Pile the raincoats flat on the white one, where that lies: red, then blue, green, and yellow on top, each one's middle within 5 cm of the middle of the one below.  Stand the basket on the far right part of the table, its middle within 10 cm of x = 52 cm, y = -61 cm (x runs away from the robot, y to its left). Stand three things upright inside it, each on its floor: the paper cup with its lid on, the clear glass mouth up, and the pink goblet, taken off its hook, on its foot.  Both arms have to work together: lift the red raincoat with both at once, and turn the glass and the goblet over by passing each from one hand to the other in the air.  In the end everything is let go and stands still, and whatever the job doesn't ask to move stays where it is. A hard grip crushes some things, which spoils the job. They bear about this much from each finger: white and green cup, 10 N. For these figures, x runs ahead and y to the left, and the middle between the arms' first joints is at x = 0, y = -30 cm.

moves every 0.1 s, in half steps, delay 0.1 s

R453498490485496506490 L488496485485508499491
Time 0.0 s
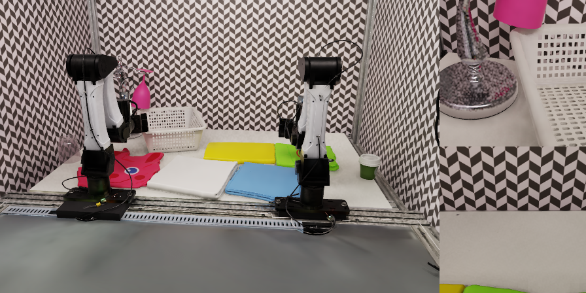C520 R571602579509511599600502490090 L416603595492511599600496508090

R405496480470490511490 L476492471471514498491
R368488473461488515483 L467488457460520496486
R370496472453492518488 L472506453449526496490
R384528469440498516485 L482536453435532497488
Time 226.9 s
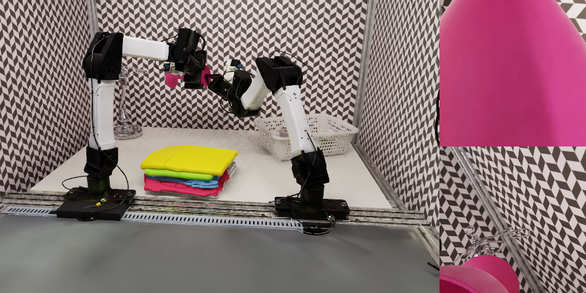C520 R488564615437469571553550568008 L485563609529541587511409539089

R503494503486496518500 L504488511507498497500
R506494504486496518500 L496476484507498495500
R503494503487496516505 L487466456506498498500
R503494501490496512500 L483466451
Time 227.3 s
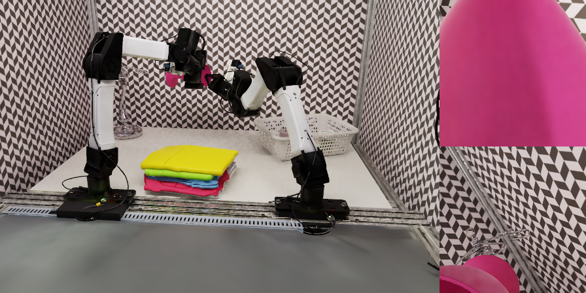C520 R488564615438469572551554567008 L485562608529540587510408538089

R501494502493496509500 L478460436
R501496502496498506500 L471462434
L475476450
R531492497493502494500 L473494452496496506500
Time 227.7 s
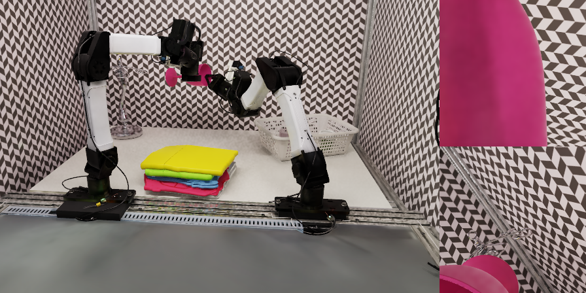C520 R488565616438470573548559565008 L483548598533531589505405531089

R562490494488508485500 L478522459487494511500
R573486489487510482500 L483534460484496515500
R589458488490512478500 L481524456484496515500
R588444484493510477500 L476510454488496513500
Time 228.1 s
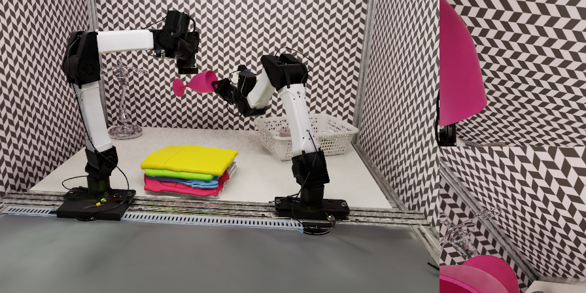C520 R496571617440484578555563555008 L481544593532531589504405531089

R576454480493506475500 L477502457490496512500
R576470482487506473500 L481508473490496512500
R576486482482506470500 L486522486490496512500
R570492482483506472500 L490536497488496513500
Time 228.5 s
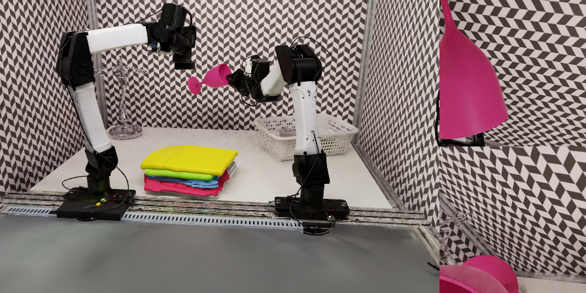C520 R512566616444499583566560545008 L479539587532531589504405532089

R576490480483506472500 L493542498488496513500
R578486479484506470500 L495540498490496512500
R571480479487504471500 L496536500492496512500
R574466481489504472500 L498532501493498509500
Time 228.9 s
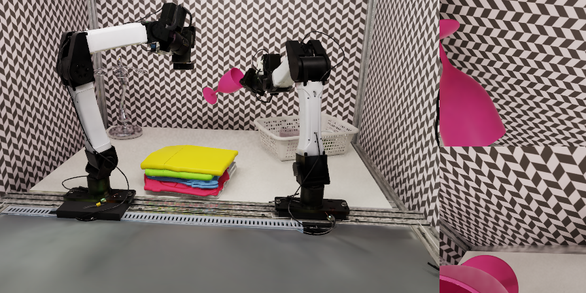C520 R523570615450517585575558533008 L478541586531534589506406533089

R576456482489504472500 L500528500494498507500
R570454482492504473500 L503524501496500506500
R574456481491504471500 L503520503496500506500
R575460478489504470500 L503518503
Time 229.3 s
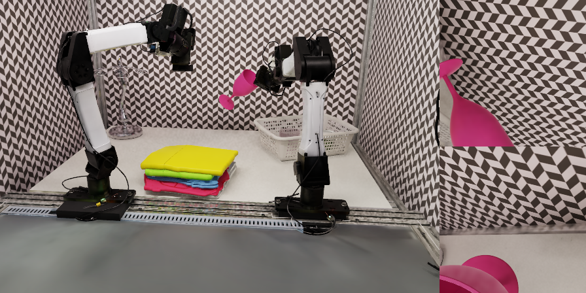C520 R537571615458532585583551522008 L477542586529536589508407535089

R571462479489502472500 L503512503
R576462480487504471500 L500504500
R580466478486504469500
R574472481487504471500
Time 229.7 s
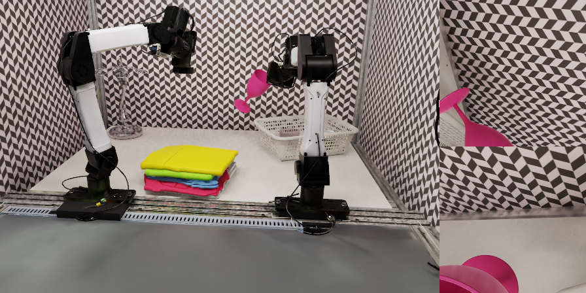C520 R551568613467547582590542512008 L478545586529538588509407537089

R579484483482504470500
R582498486477506468500
R577504490478504470500
R580508487476506471500
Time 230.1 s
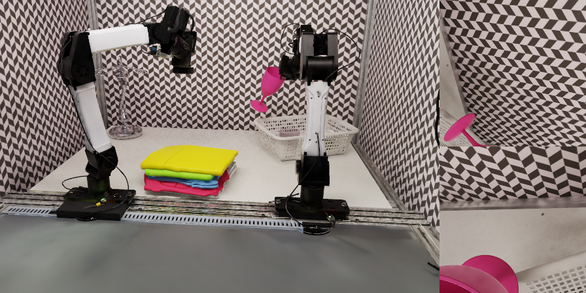C520 R564566613478559578595531503008 L478545586529538588510407537089

R584506483475506469500
R578500485479504472500
R582500484478504470500
R584502483475506469500
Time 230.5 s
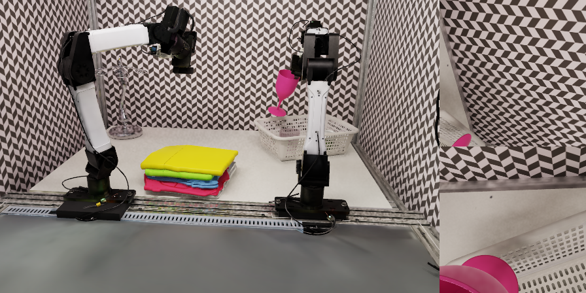C520 R577567612490569571598519495008 L478545586529538588510407537089

R575502484477504472500
R571516490475504473500
R566528494472504476500
R550550509472500483500
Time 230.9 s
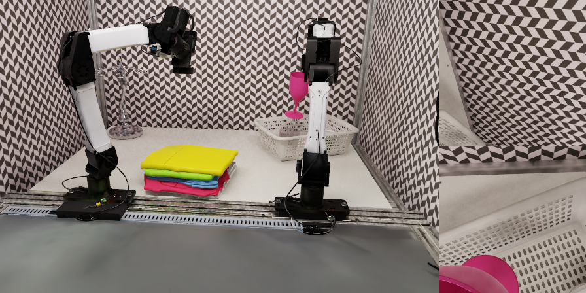C520 R589568612502578563599506489008 L478545586529538588510407537089

R532568518472498489500
R516582513476496494500
R506584511483496496500
R501554504492496497500
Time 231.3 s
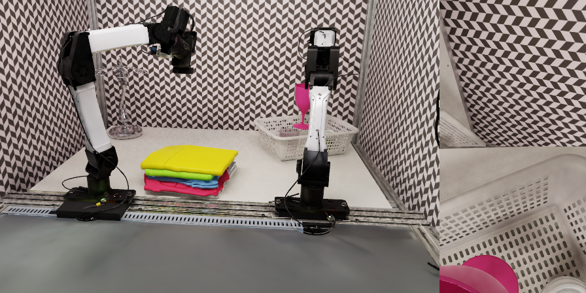C520 R593582615505586551599502487008 L478545586529538588510407537089

R501550508500496496500
R504544516511496494500
R503526514512494493500
R503498518519494493500
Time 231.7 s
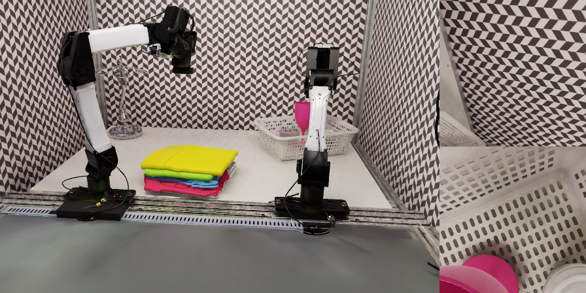C520 R594597613504590543599502487008 L478545586529538588510407537089

R502478523522494491500
R501484515519494493500
R500490511513494495500
R500496511511496496500
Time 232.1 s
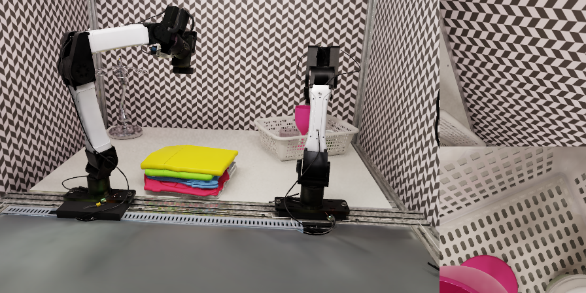C520 R594600614506588547599501487008 L478545586529538588510407537089

R498502507507496497500
R497502503505496496500
R496502501503496497500
R497502499501496497514
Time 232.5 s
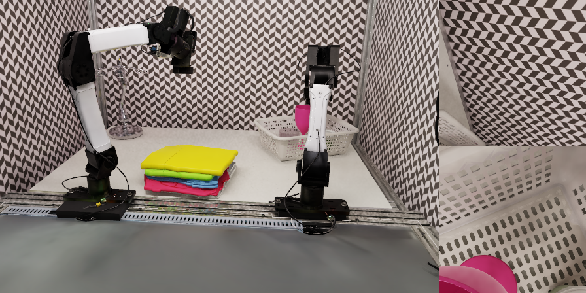C520 R595600616506586551599501487008 L478544586529538588510407536089

R495502498501496497509
R495500498
R496492501503494497500
R497486503503496497500
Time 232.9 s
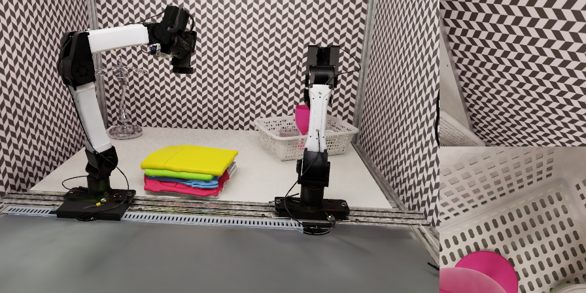C520 R594602615506587549599501487017 L478544586529538588510407536089

R497484503504496499500
R497486503
R499486503504498499515
R499486503504498499515
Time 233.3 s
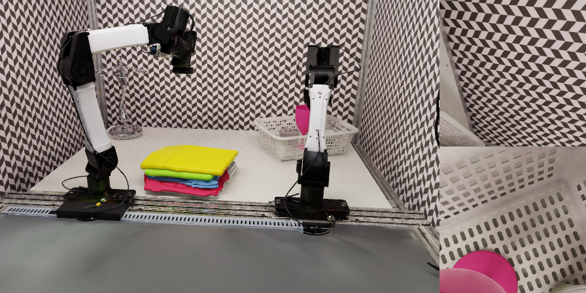C520 R594602615506587550599500489023 L478544586529538588510407536089

R499486503504500499509
R498488501
R500488500
R500490500
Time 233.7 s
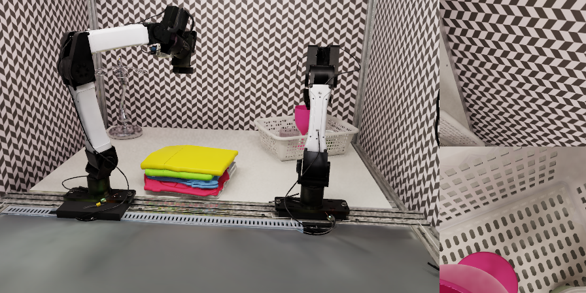C520 R594601615506586550599499489032 L478544586529538588510407536089

R502472493
R501452485
R498432467
R496420450
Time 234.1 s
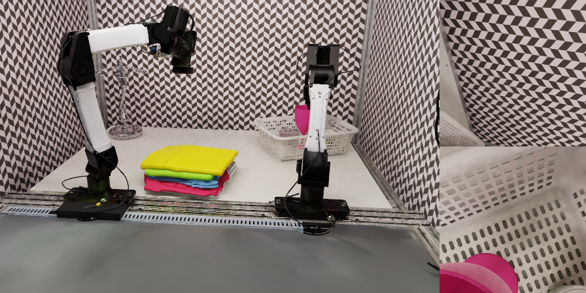C520 R594595615507585552599499489032 L478544586529538588510407536089

R496426433
R495440431494500502500
R497462437493500503500
R499492453489500504500
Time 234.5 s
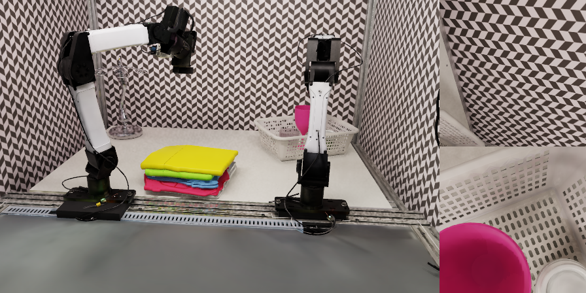C520 R592581608507583556599498490032 L478544586529538588510407536089

R501508457487500505500
R500516461485500506500
R500512460487500505500
R501504463489500506500
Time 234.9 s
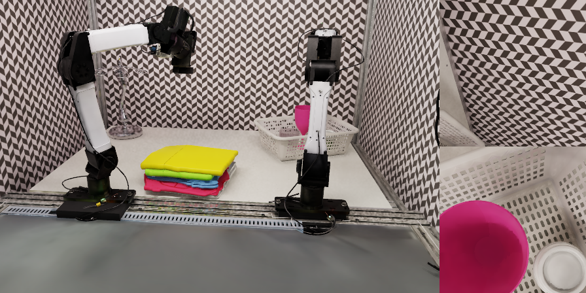C520 R592578603507584554599498490032 L478544586529538588510407536089

R500502466491500505500
R501506470491500505500
R500508472491500505500
R500510472491500505500
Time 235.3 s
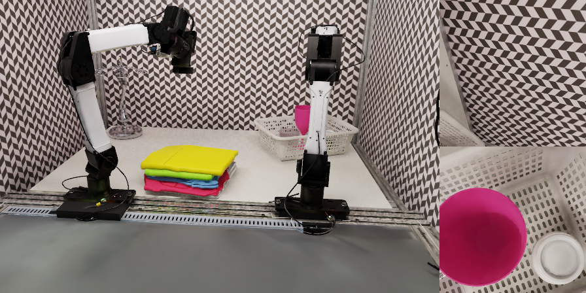C520 R591575600508583555599498490032 L478544586529538588510407536089

R500512472491500505500
R500516477491500505500
R500518483491500505500
R501522487491500505500
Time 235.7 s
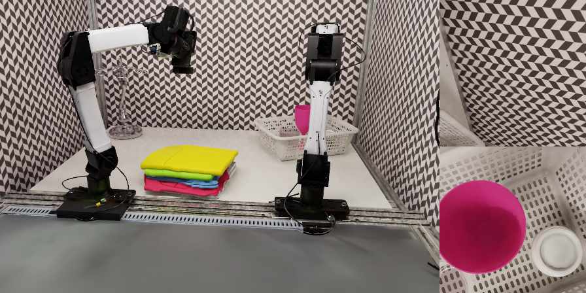C520 R591573598508583555599498489032 L478544586529538588510407536089

R502522489489500506500
R502522489491500505500
R502522489491500505500
R502520493493500505500
R500516496493500503500
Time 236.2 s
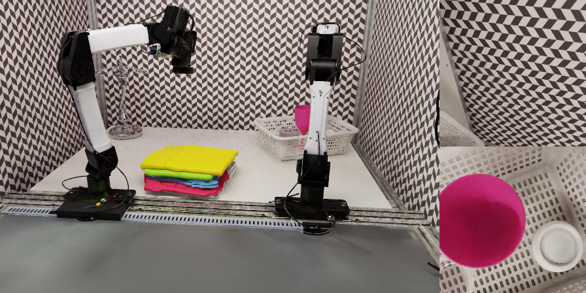C520 R592574597507584553599499489032 L478544586529538588510407536089

R497514499
R498512501
R500508504
R500506506
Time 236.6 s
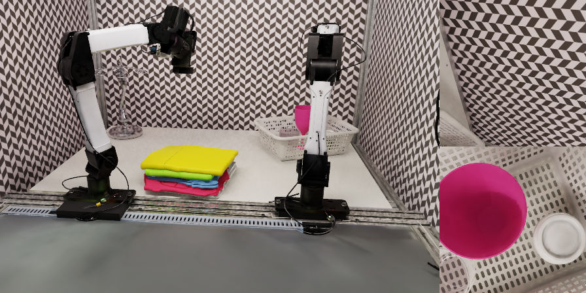C520 R591575596506585552599500489032 L478544586529538588510407536089

R500508506
R500504506
R501498504
R501494502
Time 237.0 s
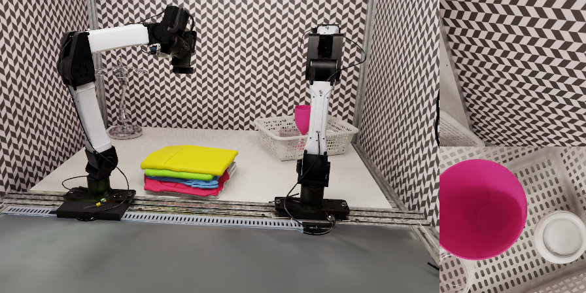C520 R591577596506586550599500489032 L478544586529538588510407536089

R501492502
R501494502
R503494501
R502498499
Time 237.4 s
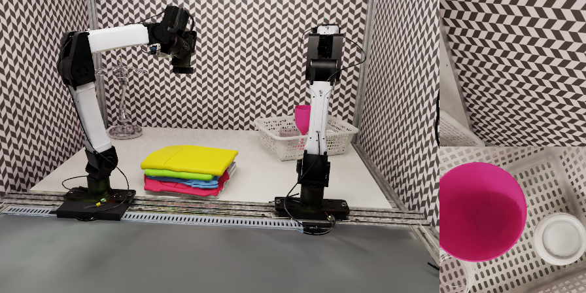C520 R592576596506586551599500489032 L478544586529538588510407536089

hold
hold
hold
hold
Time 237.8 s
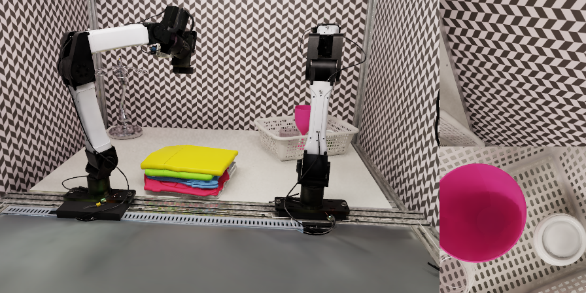C520 R592576596506586551599500489032 L478544586529538588510407536089

hold
hold
hold
hold
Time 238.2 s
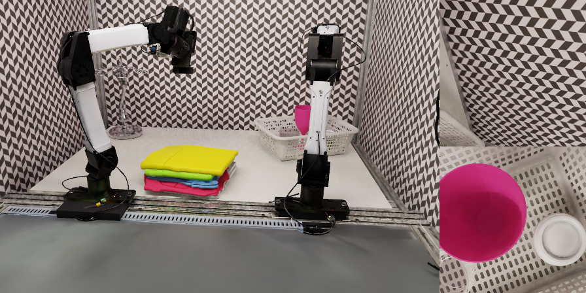C520 R592576596506586551599500489032 L478544586529538588510407536089

hold
hold
hold
hold
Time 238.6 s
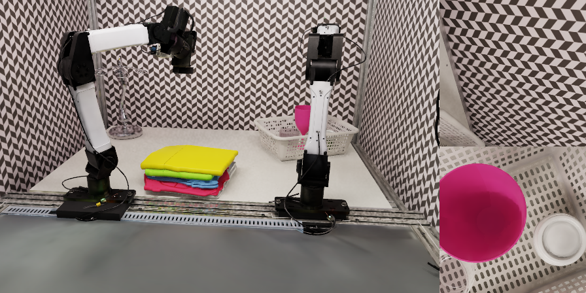C520 R592576596506586551599500489032 L478544586529538588510407536089

done
